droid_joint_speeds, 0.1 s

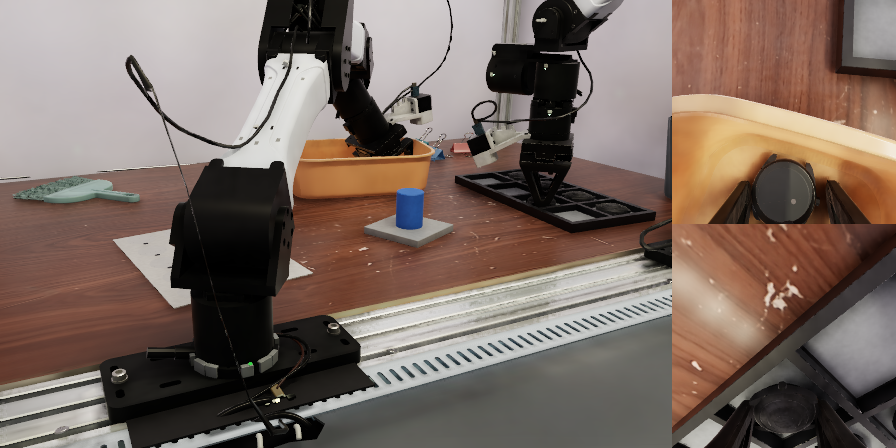R joints 18 89 48 -49 1 -26, 228 -229 17, -1 -1 -100, 68 -74 0, 41. L joints -36 155 142 -52 27 46, 440 -109 18, 2 -57 -82, -100 -4 0, 51. Camera -429 419 266, 86 -41 -32, -43 -90 0

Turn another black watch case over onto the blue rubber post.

[0.00, -0.15, 0.07, -0.03, -0.01, 0.00, 0.64, 0.00, -0.15, 0.09, -0.10, -0.01, 0.01, 0.44]
